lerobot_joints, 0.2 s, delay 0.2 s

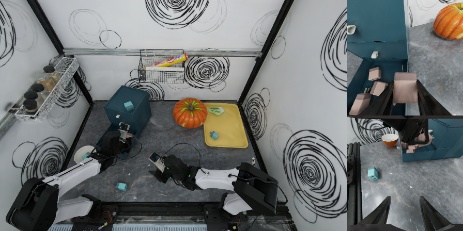R joints 61 81 31 18 -1 0, 189 36 106, 39 74 -54, 88 -47 -1, 60. L joints -21 71 31 7 -7 0, 347 190 128, 81 -19 -55, -27 -96 -7, 41. Camera -122 -52 887, 64 -1 -77, -1 -100 1
{"right_j1.pos": 60.7, "right_j2.pos": 81.0, "right_j3.pos": 30.9, "right_j4.pos": 17.9, "right_j5.pos": -0.9, "right_j6.pos": 0.4, "right_grip.pos": 65, "left_j1.pos": -20.9, "left_j2.pos": 71.4, "left_j3.pos": 31.0, "left_j4.pos": 7.3, "left_j5.pos": -7.1, "left_j6.pos": 0.0, "left_grip.pos": 44}

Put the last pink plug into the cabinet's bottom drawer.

{"right_j1.pos": 67.4, "right_j2.pos": 90.2, "right_j3.pos": 36.7, "right_j4.pos": 27.1, "right_j5.pos": -1.1, "right_j6.pos": -0.2, "right_grip.pos": 66, "left_j1.pos": -10.1, "left_j2.pos": 71.9, "left_j3.pos": 31.1, "left_j4.pos": 10.2, "left_j5.pos": 8.5, "left_j6.pos": 11.2, "left_grip.pos": 0}
